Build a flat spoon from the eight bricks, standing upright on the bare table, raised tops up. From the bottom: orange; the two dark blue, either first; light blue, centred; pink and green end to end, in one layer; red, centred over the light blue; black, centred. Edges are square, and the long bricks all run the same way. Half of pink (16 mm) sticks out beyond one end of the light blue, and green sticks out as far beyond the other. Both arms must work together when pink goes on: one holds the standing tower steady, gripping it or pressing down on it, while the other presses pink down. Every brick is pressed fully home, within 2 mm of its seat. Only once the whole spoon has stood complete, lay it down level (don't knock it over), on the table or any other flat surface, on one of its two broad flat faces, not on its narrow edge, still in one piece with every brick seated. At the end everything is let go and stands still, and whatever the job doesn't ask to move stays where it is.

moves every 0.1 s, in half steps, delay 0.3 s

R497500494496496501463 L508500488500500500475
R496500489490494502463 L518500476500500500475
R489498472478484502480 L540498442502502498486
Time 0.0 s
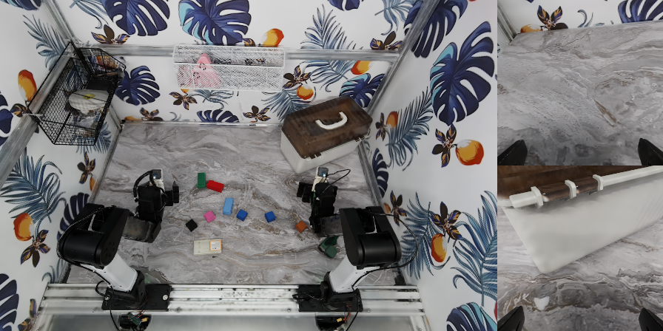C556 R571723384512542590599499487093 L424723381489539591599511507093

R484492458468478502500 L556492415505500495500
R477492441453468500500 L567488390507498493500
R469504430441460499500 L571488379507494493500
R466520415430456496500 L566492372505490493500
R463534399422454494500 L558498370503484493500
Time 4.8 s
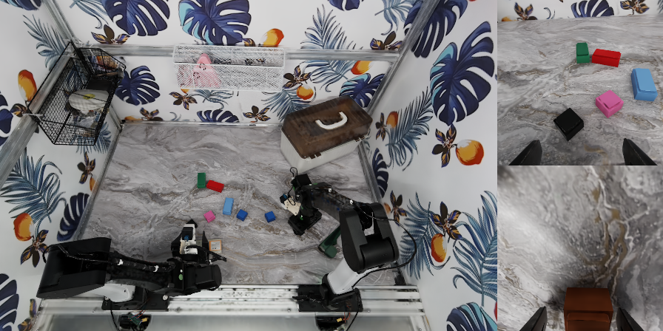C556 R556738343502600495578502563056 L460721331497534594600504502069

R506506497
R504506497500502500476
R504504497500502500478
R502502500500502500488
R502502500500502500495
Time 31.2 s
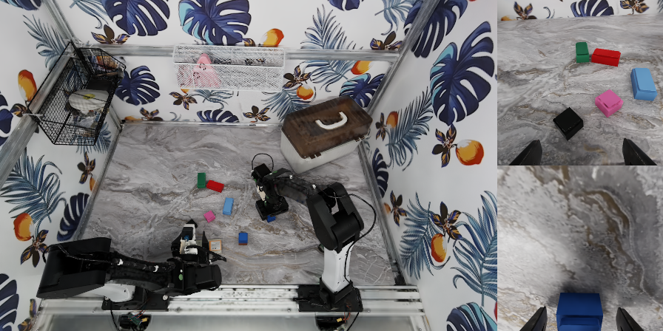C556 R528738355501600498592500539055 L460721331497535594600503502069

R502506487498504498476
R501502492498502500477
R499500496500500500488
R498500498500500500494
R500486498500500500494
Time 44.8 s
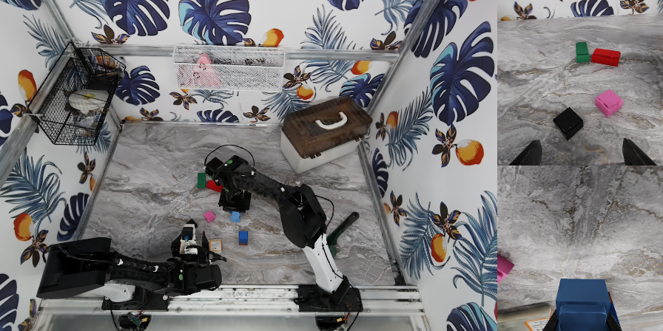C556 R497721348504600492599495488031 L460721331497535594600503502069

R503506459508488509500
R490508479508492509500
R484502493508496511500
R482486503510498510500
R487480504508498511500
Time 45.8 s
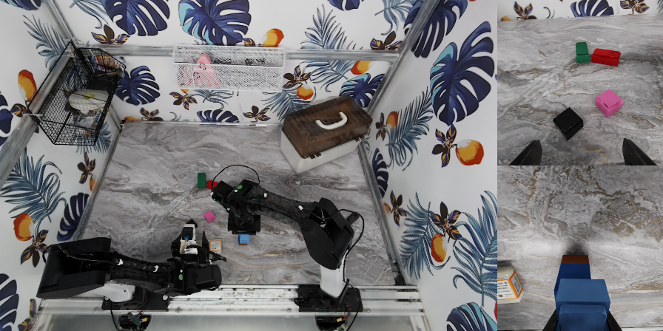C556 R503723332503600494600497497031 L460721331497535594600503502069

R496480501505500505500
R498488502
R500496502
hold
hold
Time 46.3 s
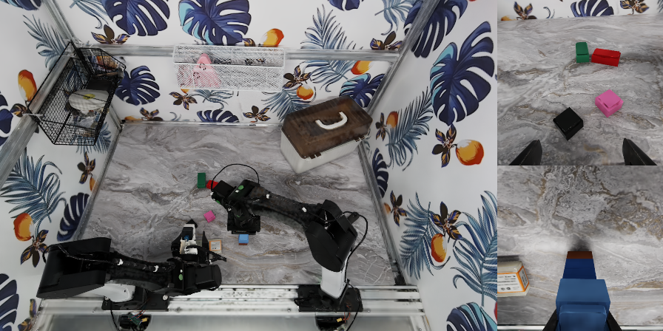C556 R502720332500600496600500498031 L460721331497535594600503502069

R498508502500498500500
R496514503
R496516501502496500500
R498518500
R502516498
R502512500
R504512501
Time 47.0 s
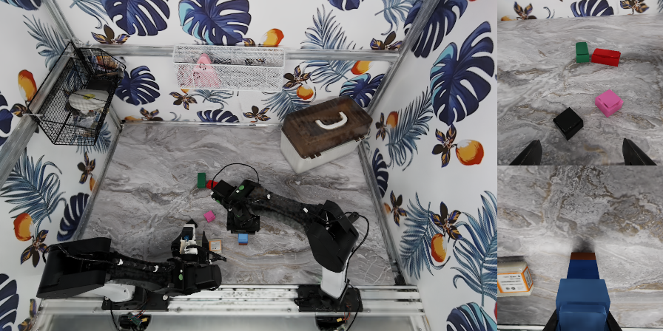C556 R502720332499600497600501498031 L460721331497535594600503502069

R504510501
R504510499
R504510499
R502508500
R502506502
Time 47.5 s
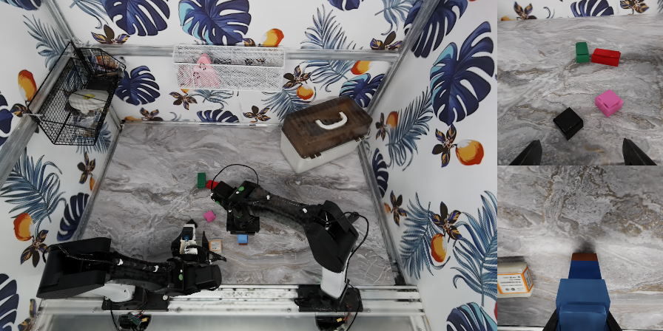C556 R501721332498600497600502499031 L460721331497535594600503502069

R502506500
R502506500
R500506500
R500504500
hold
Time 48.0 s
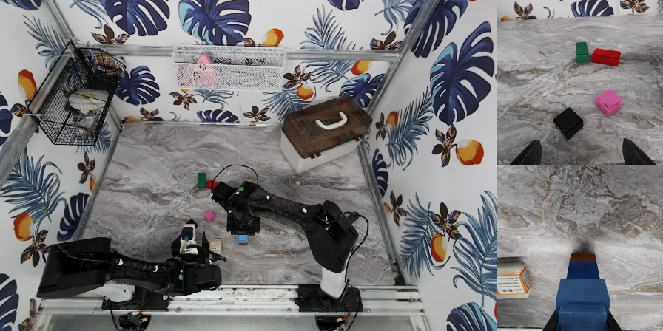C556 R502721332499600498600501500031 L460721331497535594600503502069

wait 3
R502514500497500496500
R504528497493500493500
R505538495492500489500
R507540495490500490500
R509544494490500488500
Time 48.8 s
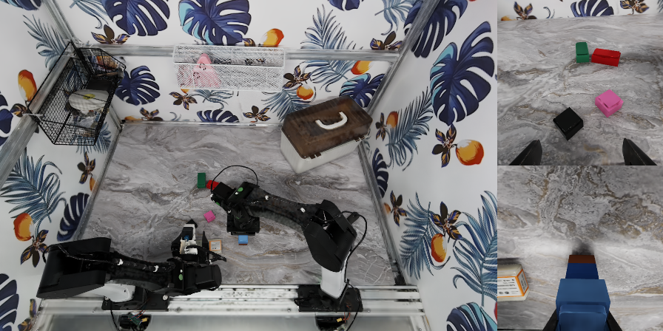C556 R502723332500600497600500500031 L460721331497535594600503502068

R513552492489500486500
R513552492489500486500
R513552492490500488500
R511536494495500493500
R507518495498500498500
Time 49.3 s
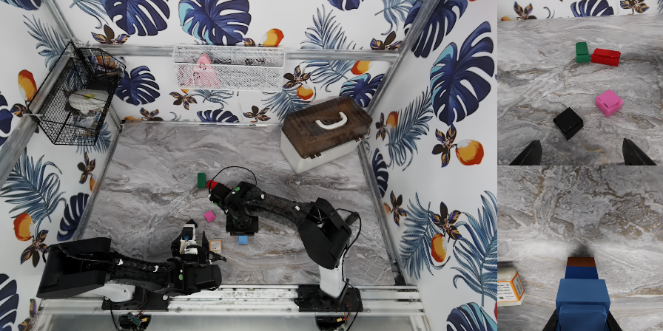C556 R502724332503600495600497500031 L460721331497535594600503502068

R506510497500500500500
R504500497501500504500
hold
hold
hold
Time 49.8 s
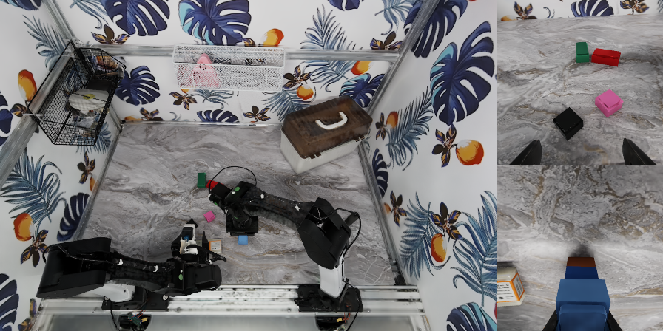C556 R502724332503600495600497500031 L460721331497535594600503502068

hold
hold
hold
hold
hold
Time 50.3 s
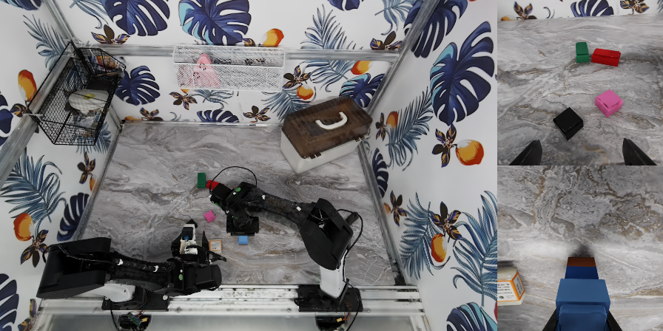C556 R502724332502600496600498501031 L460721331497535594600503502068

R502500500500502500520 L513500494
R502498498500502500520 L526502487
R500482500500502500513 L562502470
R496466503 L584502458502500498500
R496436503500502502507 L598502448504500497500
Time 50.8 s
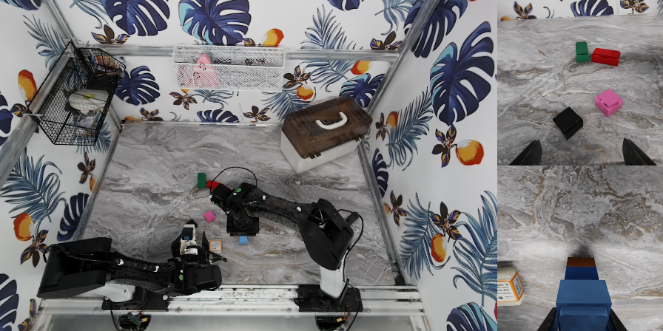C556 R502725331502600496600498501043 L461721331498535594600504501068

R495406505500502502507 L590504445506498497500
R491396506500506502500 L569502455506496499500
R492400503500508502500 L552498464504496501500
R483426509498524498500 L525496479505496503500
R473448517497540496500 L512496486503496506500
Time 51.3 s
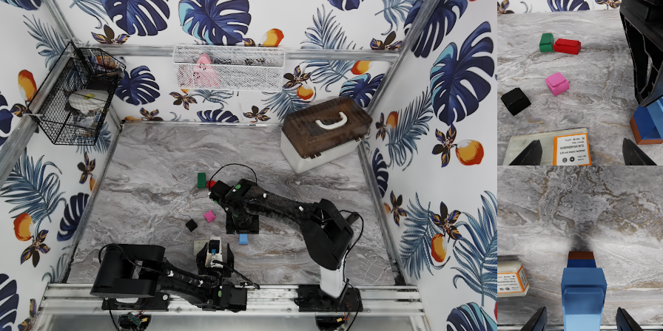C556 R501719332502600496600498501056 L483723321502535593600501497068

R451482533497560496500 L497498492503496508500
R438512540495574495500 L493500497504498509500
R433534545495584495500 L492500499501498508500
R427540548496586499500 L492500499501500508500
R427542548498588498500 L492500499501500508500
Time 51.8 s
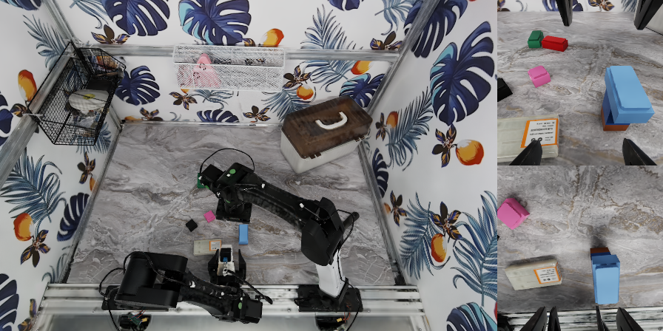C556 R494708338499600498599501484056 L490723317502534594600498499068

R427544548500588500500 L494500499501500508500
R437542544500580498500 L494500499501500508500
R446544536498574498500
R460538526497562496500
R471534518497552496500
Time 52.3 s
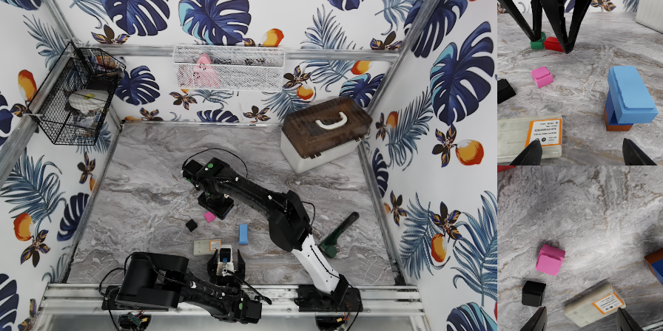C556 R478718349498600498580501440056 L490723317501534594600500499068

R487526504497536494500
R498520498497524494500
R503510493497516494500
R503504495497510496500
R503504495499508496500
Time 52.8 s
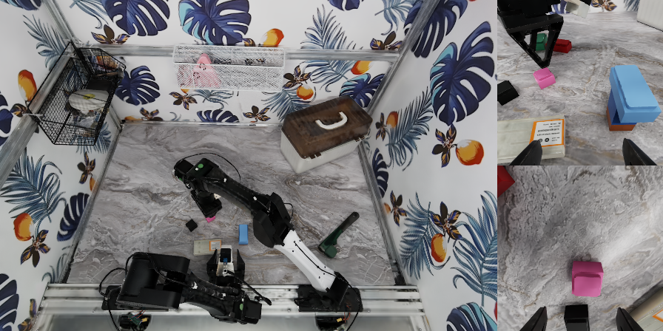C556 R470727355497600499558501419056 L489723316500533594600502499068

R503504493499506496500
R503504495499506496500
R501502496
R501500496
R501500496
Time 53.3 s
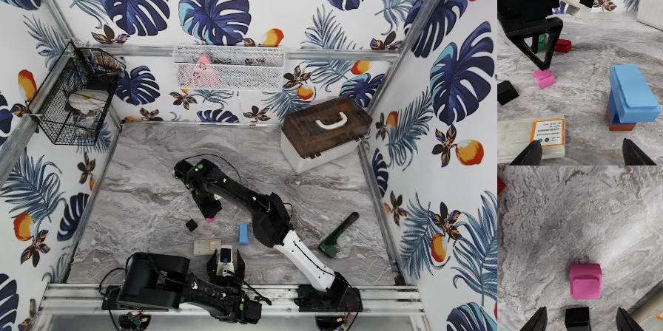C556 R470728354497600498555500417056 L489723316500533594600502499068

hold
hold
hold
hold
hold
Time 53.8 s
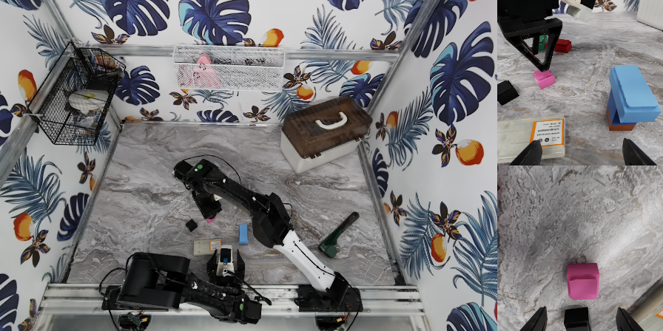C556 R470728354498600498553499415056 L489723316500533594600502499068

hold
R498512498500496500500
R495524495
R493544493500494500500
R493556493500494500500
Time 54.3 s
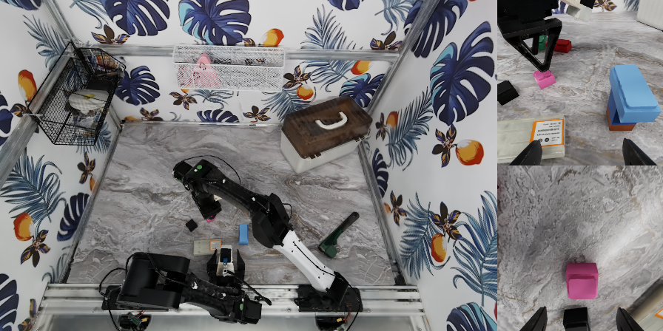C556 R470728354498600498553499415056 L489723316500533594600502499068

R490548500503494504500
R487536506503496508500
R487522508503496508500
R487512508503496508500
R491504506503496506500
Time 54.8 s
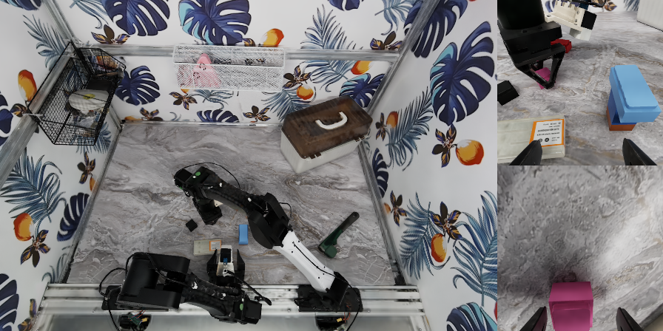C556 R471737352502600496554496416056 L489723316500533594600502499068

R494504503
R498504500500496502493
R500502500500496502493
R500504500500496502493
hold
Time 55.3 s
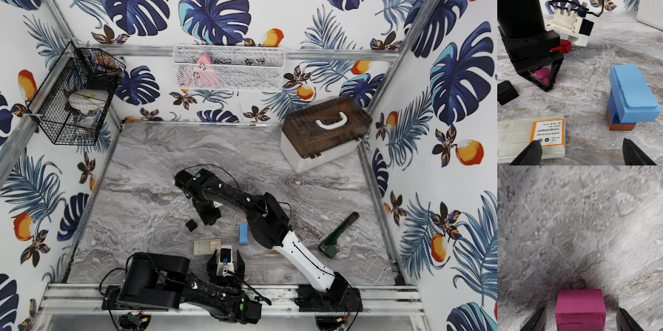C556 R469739353499600497554498416055 L489723316500533594600502499068

R498498500500496502476
R498496500500498502478
R502496498500498502488
R502498498498500500494
R502484498498500500494
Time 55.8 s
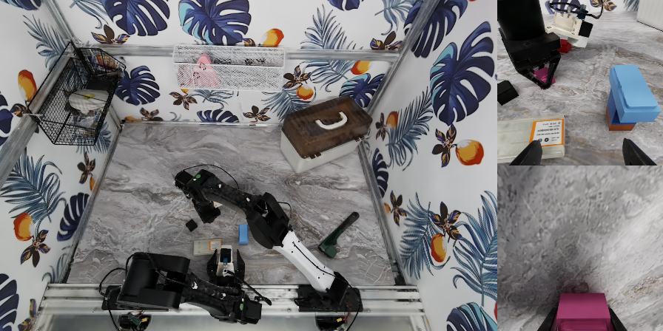C556 R469740353499600498555499417034 L489723316500533594600502499068

R502472498498500500494
R500446498498500500504
R498422500
R515410491500486502500
R538420477498474498500
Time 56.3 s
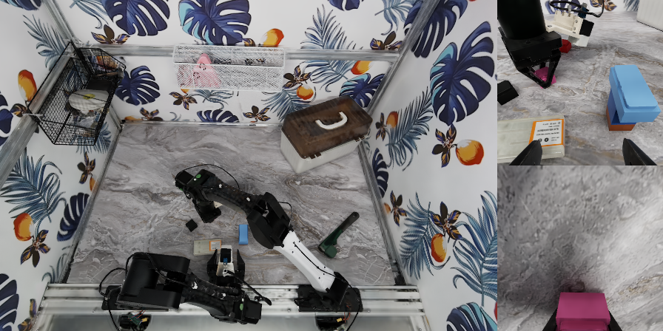C556 R470738353499600498556498417031 L489723316500533594600502499068

R568426461495452495500
R574406460498438500500
R577398464501426508500
R577404466504422509500
R577424466502418510500
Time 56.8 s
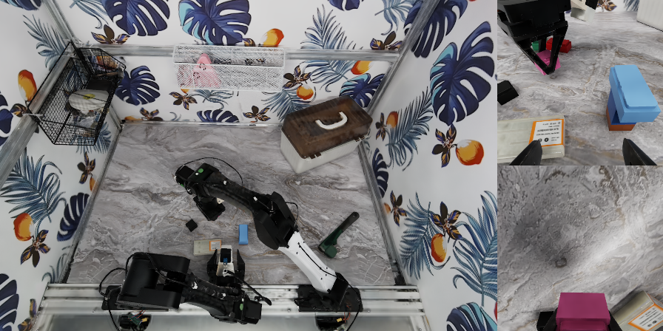C556 R475727349502600496568495427031 L489723316500533594600502499068

R574440472502418510500
R567462478504422509500
R560476481504428509500
R544496494504444509500
R530512509506458511500
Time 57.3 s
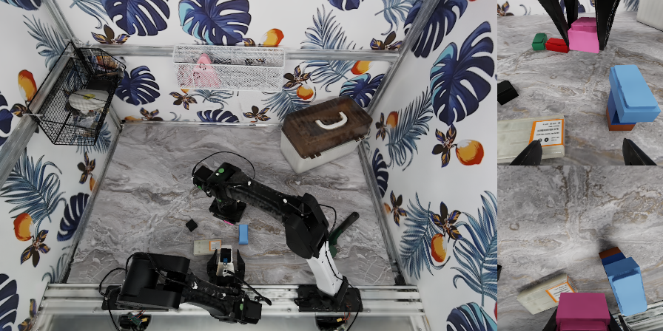C556 R493713338504600494594495467031 L489723316500533594600502499068

R514516520506476511500
R502514524506486511500
R488498525508494513500
R487490521508498511500
R491486516508500509500
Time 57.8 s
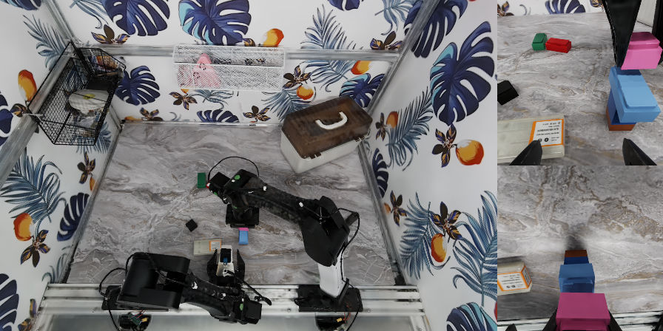C556 R503716335505600493600494497031 L489723316500533594600502499068

R492484514505502507500
R494484513505502507500
R494484513505502507500
R494484511505502507500
R496486509505502505500
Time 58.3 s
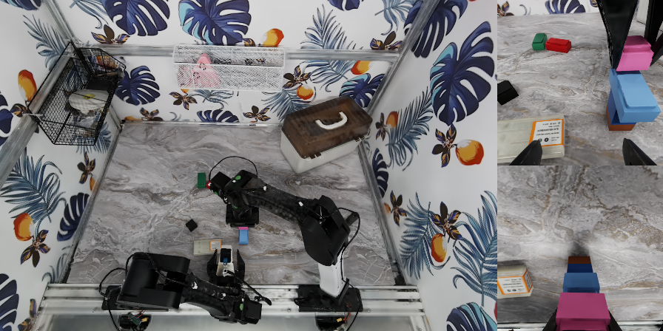C556 R502717336503600494600497500031 L489723316500533594600502499068

R495490507
R497494505
R497498505
R496498503
hold
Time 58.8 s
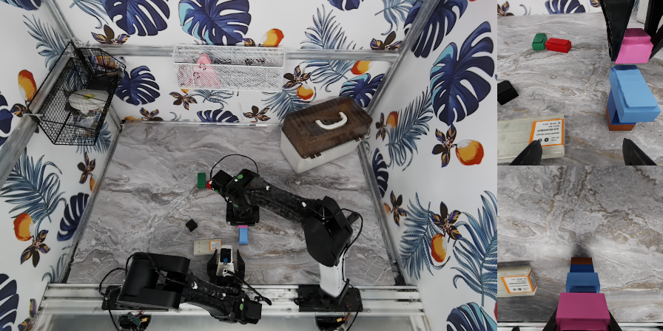C556 R502716337501600496600499499031 L489723316500533594600502499068

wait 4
L509496502
L517492505
L539486511
L554482519
L557490520502502502500
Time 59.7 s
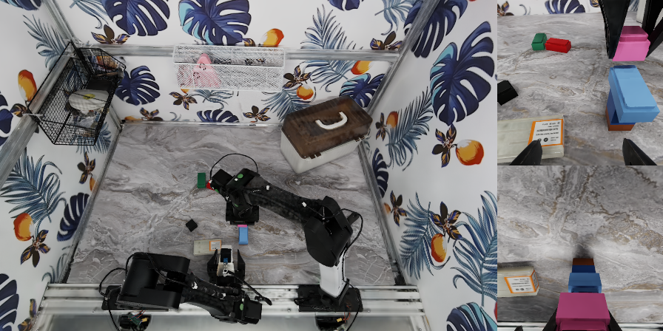C556 R501715337500600497600500499031 L490723316500533594600501499068

L549500522
L530510517503502506500
L519514513
L508506509
L505500507
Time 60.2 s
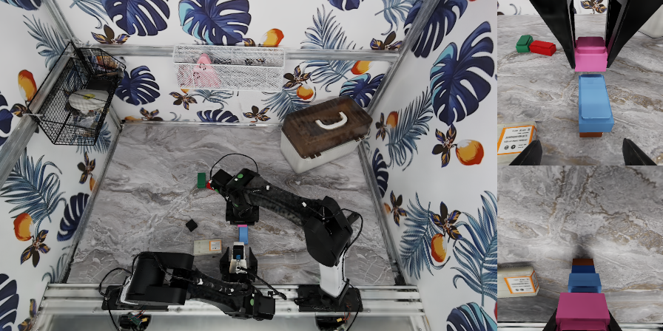C556 R501715337500600497600500499031 L500722318502534594600499498068

L503496508
L503496508
L503498508
L501496508
L501498506
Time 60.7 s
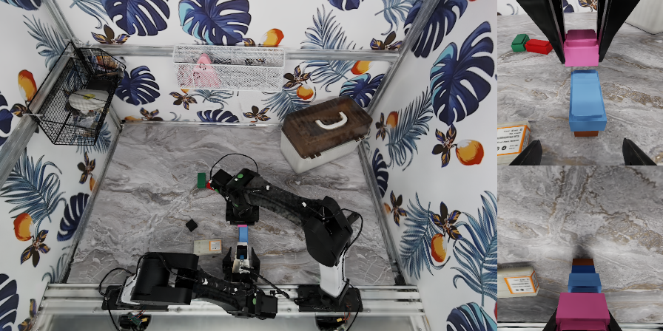C556 R501715337500600497600500499031 L501723318502534594600501498068

L501498504
hold
hold
hold
hold
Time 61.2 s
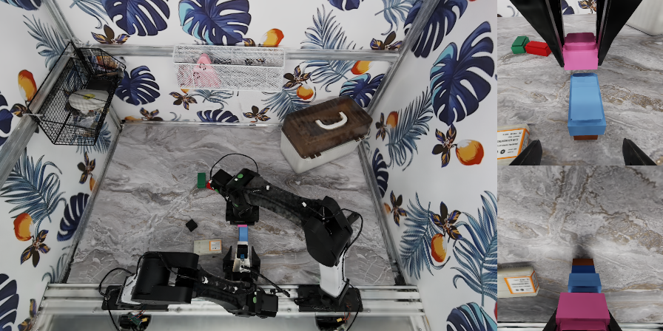C556 R501715337500600497600500499031 L501723319502533594600501498068

L502502510
L504500522
L504502536500496500500
L504504544
L500504535
L500506524
L501500508500504498494
